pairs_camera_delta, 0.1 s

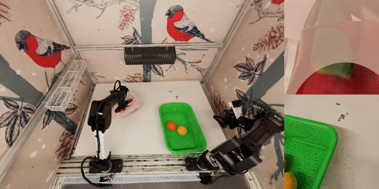R 465 118 680, -41 -23 88, 89 -29 34, 92. L -177 119 979, -15 48 86, 83 -42 38, 77. Camera 880, -2 -63 -78

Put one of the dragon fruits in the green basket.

R: position x=+0 y=+0 z=+0 grip=+1 | L: position x=+5 y=-49 z=-64 rotation rx=+1.1 ry=+0.8 rz=+0.4 grip=-41
